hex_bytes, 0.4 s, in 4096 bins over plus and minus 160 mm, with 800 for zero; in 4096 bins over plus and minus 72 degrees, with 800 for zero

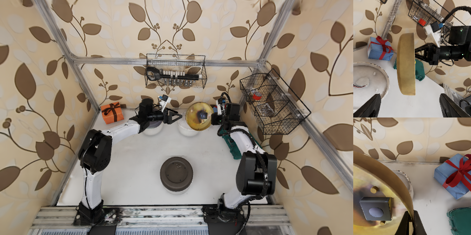R 235 646 592, -25 56 79, 97 16 19, 6. L 19 607 561, 97 13 22, 26 -53 -81, 80. Camera 863, 2 75 66, 100 -2 0

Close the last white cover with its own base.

7F48058057FD7FF7FDFFF80C807805801803803228
